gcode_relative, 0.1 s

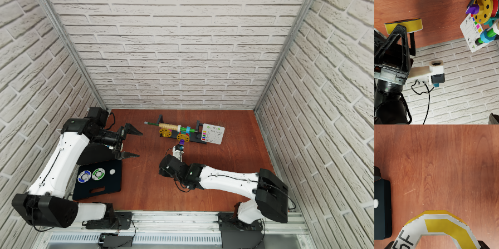R 210 39 157, 53 48 -70, 5 -84 -53, 66. L 242 153 305, 10 -82 -56, 98 -2 21, 92. Camera -112 -58 881, 63 0 -78, 1 -100 0

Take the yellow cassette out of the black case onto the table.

T1 G91 G1 X0.0 Y-0.4 Z-8.2 A-3.7 B0.7 C0.0 S59.1
T2 G91 G1 X0.0 Y0.1 Z0.3 A0.1 B-0.2 C0.0 S93.0
